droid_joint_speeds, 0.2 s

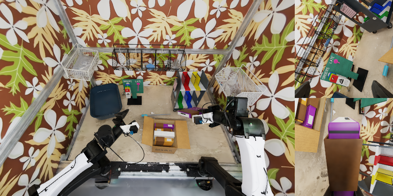R joints -3 55 80 -73 -25 -101, 223 -245 326, 63 38 -68, 69 14 71, 22. L joints -42 28 27 -3 -10 58, 223 141 279, 84 -54 -9, -34 -40 -85, 82. Camera -130 44 880, 63 0 -77, 1 -100 1

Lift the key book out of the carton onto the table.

[-0.44, 0.19, 0.29, -0.52, 0.28, -0.13, 1.00, 0.06, 0.00, 0.00, 0.00, 0.04, 0.00, 0.10]
